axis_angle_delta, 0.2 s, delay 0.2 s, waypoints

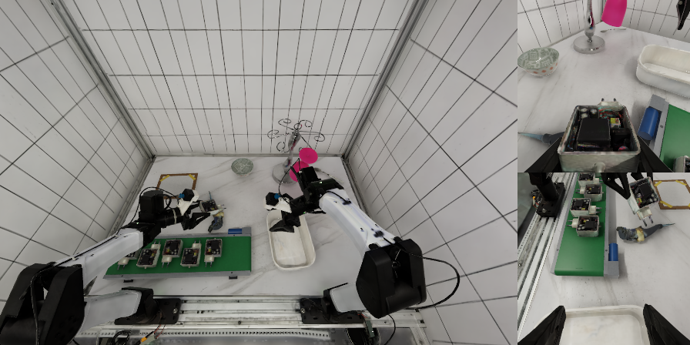R 253 -111 187, -6 77 -64, 100 5 -3, 77. L 313 150 146, 48 -78 -41, -85 -53 2, 59. Camera -54 -65 800, 65 0 -76, 0 -100 0

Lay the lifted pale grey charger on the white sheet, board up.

right position: -1.6 -4.0 -0.8; rotation: -0.60 -0.11 -0.79 8.3; gripper: 7.8
left position: 6.2 5.6 -0.4; rotation: 0.03 -0.03 1.00 13.6; gripper: 4.5
